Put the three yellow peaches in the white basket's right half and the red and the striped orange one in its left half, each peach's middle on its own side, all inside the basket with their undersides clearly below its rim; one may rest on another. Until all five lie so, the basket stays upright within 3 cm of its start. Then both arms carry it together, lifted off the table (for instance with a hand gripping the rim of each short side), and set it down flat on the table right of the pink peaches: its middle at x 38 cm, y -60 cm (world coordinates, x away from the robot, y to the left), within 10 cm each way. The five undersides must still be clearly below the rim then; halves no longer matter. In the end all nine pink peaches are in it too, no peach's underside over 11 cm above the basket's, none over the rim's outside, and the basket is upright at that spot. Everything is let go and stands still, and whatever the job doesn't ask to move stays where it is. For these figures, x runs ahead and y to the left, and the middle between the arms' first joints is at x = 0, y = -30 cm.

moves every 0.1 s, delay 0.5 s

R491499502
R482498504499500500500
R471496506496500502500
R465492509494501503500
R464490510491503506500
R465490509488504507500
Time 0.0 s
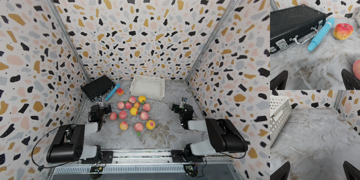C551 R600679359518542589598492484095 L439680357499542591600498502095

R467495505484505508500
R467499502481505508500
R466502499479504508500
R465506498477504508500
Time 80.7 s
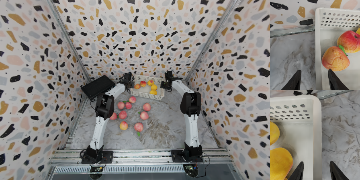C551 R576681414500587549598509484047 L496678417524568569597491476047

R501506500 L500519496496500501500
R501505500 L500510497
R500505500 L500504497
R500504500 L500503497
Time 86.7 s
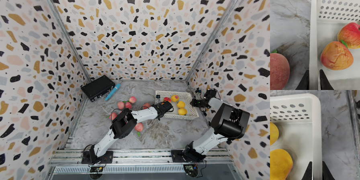C551 R633683365494587549599510495028 L556685357516571569599489488028

R497499496 L494502498499500504500
R497493496 L495497498499500504500
R497493496 L495497498499500504500
R498493497 L494497498499500504500
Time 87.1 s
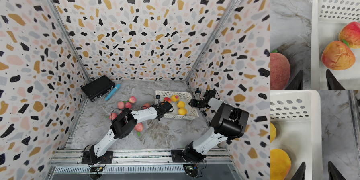C551 R633684365494587548599509495040 L555685357516570569599489489040

R499492498 L495497499
R499492500 L496497499
R499491500 L496497499
R500491500 L496497499
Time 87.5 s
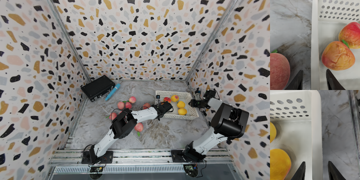C551 R633684365494588548599510495040 L555685357516571569599489489040

R500491500 L496497499
R500491500 L496497499
R500491500 L497496500
R500491500 L498496501
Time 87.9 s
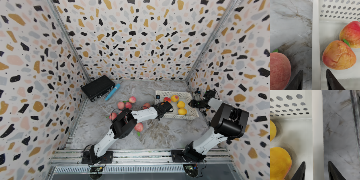C551 R633684364493588547599510495040 L555685357515571569599490489040

R500491501 L499496501
R500491501 L501496501
R500492501 L500496501
R500494501 L500496502
R500494501 L500496502
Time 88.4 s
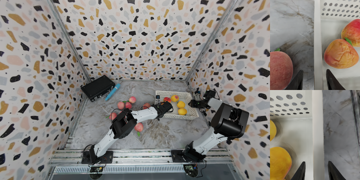C551 R633685364493588547599510495040 L554685356514572568599492489040

R500494501 L500496502
R500494501 L500496501
R500494501 L500496502
R500494501 L501496501
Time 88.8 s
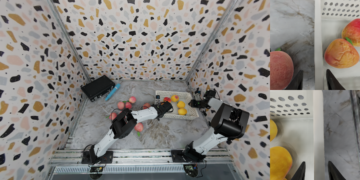C551 R633684364494588547599510495040 L554685356513572568599492489040

R500495501 L501496501
R500497501 L501495501
L500496502
L500496502
L500496502
L501496502
R500482499 L501478502
R500464497 L501460502
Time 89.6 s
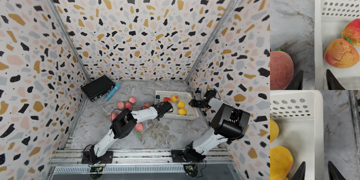C551 R633682364494588548599509495040 L554685356513572568599492489040

R498444492 L495442498
R494436486499499500500 L488434493
R482449478496499502500 L475441486500498500500
R472467473492498503500 L469445484
R461489471489498505511 L462457484500496498500
R455499473488498504511 L457471483499495499500
R452504477489499503514 L456483484499494499500
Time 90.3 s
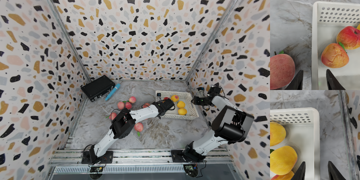C551 R634669365496586551600507495040 L554677356513573568599492489040

R453508478489501502509 L454488486499492499500
R455514478488502502514 L453489489499491498500
R457517480488503502510 L453488491499490497500
R458519481488503501514 L453488491499490497500
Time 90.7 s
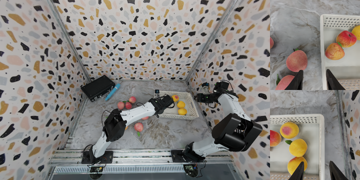C551 R628654359495586550600507498048 L546663351513573567599493489040

R459518481489504501510 L453490491499490497500
R460518482489504500513 L453493490499491497500
R461517482490504500508 L452495490499491497500
R461518483490504499509 L453496489499491497500
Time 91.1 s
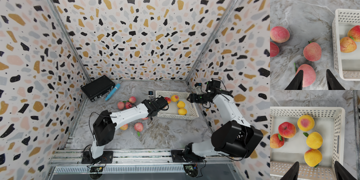C551 R612652355491589545600509502065 L533661345508576565600495494040

R461518483490504499506 L454496489498491497500
R462518484490504499506 L455497489498491497500
R463518484490505498500 L455498489497491497500
R463518484489505498500 L455500488497492498500
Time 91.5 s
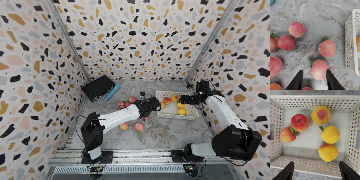C551 R598654351489592538599510504082 L518660342502577564600495502040

R463520484489505498500 L455501487497492498500
R463520485489505497500 L455501486496493498500
R464520488489505497500 L455502486496493498500
R463518490490504497500 L456501486496493498500
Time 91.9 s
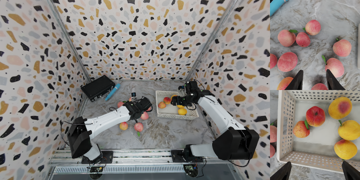C551 R583656348487594533599511506091 L504659339497578562599496510040

R463516491491504497500 L456503485496494498500
R463515491492504497500 L456503485496494499500
R462515491492504496500 L456503485495495499500
R463516491492504496500 L457503486495495500500
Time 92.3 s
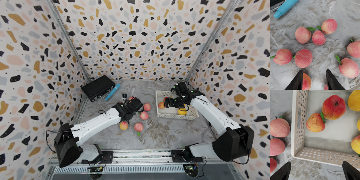C551 R569658344486596526599512507092 L489659336492580560598496518040

R463516491492504495500 L458504485495496500500
R463517490492504495500 L458504484495496500500
R463516490493504495500 L459504484495497500500
R463517490494504495500 L459503484495497500500
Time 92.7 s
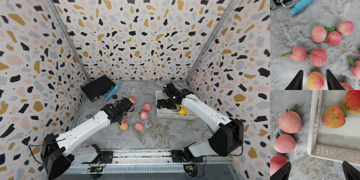C551 R555661341485597519599514508092 L474659333488581557596495527040

R463517490495504495500 L460504484495498500500
R467521492496504495500 L461504484495498500500
R470524493496505494500 L462504485495498499500
R484522496497505494500 L463503485495499499500
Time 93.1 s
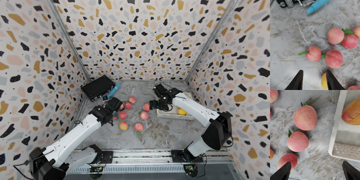C551 R541662339484598514599514509092 L459658330483583553594496535040

R493517499499505495500 L464503486495500499500
R501512501500504495500 L465503486496502499500
R502511501500503495500 L466503486496503499500
R502511501500502495500 L481504491498505499500
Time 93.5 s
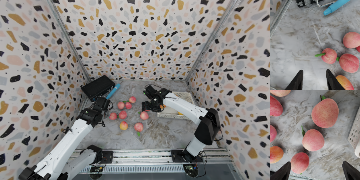C551 R527664336484598510598515509092 L444658326479584549590498543040

R502511501500502495500 L485503493499506499500
R502511501500502495500 L486503495499507498500
R502511501500502495500 L481501495500504498500
R502511501500502495500 L489501498501505499500
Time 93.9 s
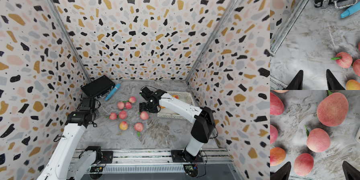C551 R524666335485598509599515507092 L429657322475586544586500550040

R502511501500502495500 L494500501502506499500
R502510500500501496500 L494499502503505499500
R501508500500501497500 L491499501503503499500
R501504500 L492499503503503499500
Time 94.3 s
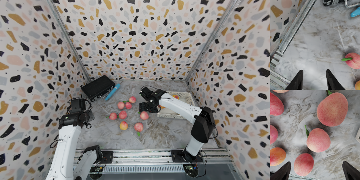C551 R524666335485598509599515506092 L422658318475588541586501550040

R501504499 L493498504504504499500
R501504499 L493498505504503499500
R500504499 L493497505504503500500
R501504498 L493497506504503500500
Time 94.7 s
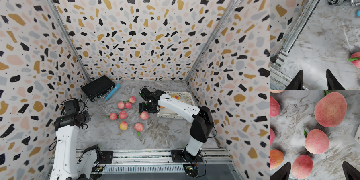C551 R524668336488599509599512505092 L417658316475589540587502550040

R501504498 L495496507505503500500
R501504498 L497496508505502500500
R501504498 L500496509505502500500
R501504498 L500496509505502500500
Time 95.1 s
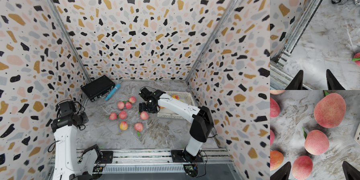C551 R524668336488599510599511504092 L414659314476589539587502550040

R501504498 L500496509505502500500
R501504498 L500496509505502500500
R501504498 L500496509505501500500
R501503498 L500496509505501500500
